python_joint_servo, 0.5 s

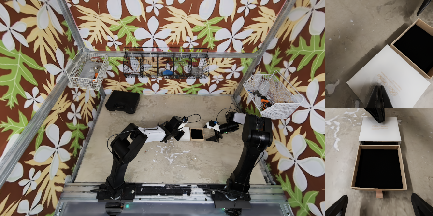R joints -13 123 76 -59 -52 -110, 347 -243 38, 1 80 -60, 100 -2 -1, 94. L joints -46 115 68 0 0 1, 353 -61 50, 45 -49 -75, -74 -68 1, 6. Camera -116 60 885, 63 0 -78, 1 -100 0
right.servo_j([-0.228, 2.142, 1.318, -1.030, -0.901, -1.922])
right.gripper.move(0.094)
left.servo_j([-0.805, 2.015, 1.193, -0.001, 0.007, 0.010])
left.gripper.move(0.006)

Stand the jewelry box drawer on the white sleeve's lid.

right.servo_j([-0.099, 1.954, 1.297, -0.966, -0.660, -1.665])
right.gripper.move(0.095)
left.servo_j([-0.780, 1.815, 1.052, -0.069, 0.021, 0.029])
